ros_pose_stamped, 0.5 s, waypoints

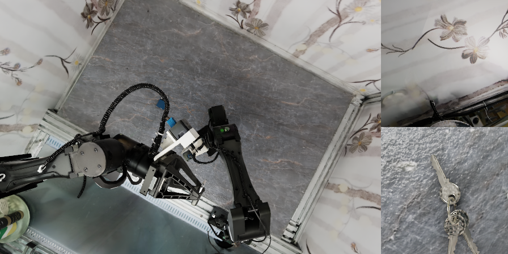R 231 -12 64, -35 30 -89, 47 88 11, 18. L 151 -30 509, 4 -98 18, -30 16 94, 31. Camera 234 31 920, 5 2 -100, 48 -87 1
right_pose: {position: {x: 0.2314, y: -0.0125, z: 0.0641}, orientation: {x: -0.226, y: -0.945, z: -0.106, w: 0.211}}
right_gripper: {position: 0.0177}
left_pose: {position: {x: 0.1512, y: -0.0295, z: 0.5093}, orientation: {x: 0.635, y: -0.083, z: 0.129, w: 0.757}}
left_gripper: {position: 0.0311}

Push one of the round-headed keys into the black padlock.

right_pose: {position: {x: 0.2060, y: 0.0069, z: 0.0470}, orientation: {x: -0.190, y: -0.936, z: -0.247, w: 0.162}}
right_gripper: {position: 0.0170}
left_pose: {position: {x: 0.1511, y: -0.0295, z: 0.5095}, orientation: {x: 0.634, y: -0.083, z: 0.130, w: 0.758}}
left_gripper: {position: 0.0189}
